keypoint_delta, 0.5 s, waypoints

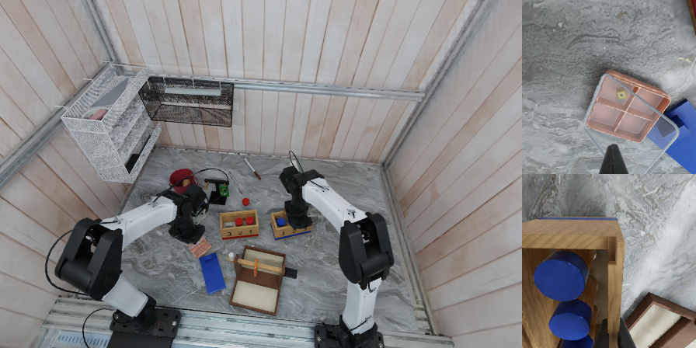R 132 777 414, 0 100 -2, 24 -2 -97, 7. L -229 816 373, -1 100 0, 92 1 -39, 0. Camera 880, 1 77 64, 100 -2 0

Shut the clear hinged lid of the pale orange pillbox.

R500490498501500499498502513 L509525493499501501499501500
